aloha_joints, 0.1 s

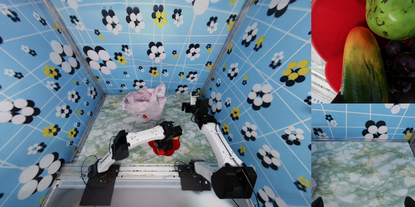R joints 1 71 59 -18 0 -1, 396 -304 254, 86 1 -50, 1 -100 0, 92. L joints -70 132 122 -86 2 -102, 143 -92 85, -8 10 -99, 53 -84 -13, 51. Camera -47 -53 799, 64 0 -77, 0 -100 0
[-1.220, 2.308, 2.136, -1.504, 0.033, -1.785, 0.55, 0.010, 1.231, 1.032, -0.321, -0.003, -0.011, 1.00]

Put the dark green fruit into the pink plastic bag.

[-1.220, 2.310, 2.140, -1.507, 0.034, -1.785, 0.10, 0.010, 1.231, 1.032, -0.321, -0.003, -0.011, 1.00]
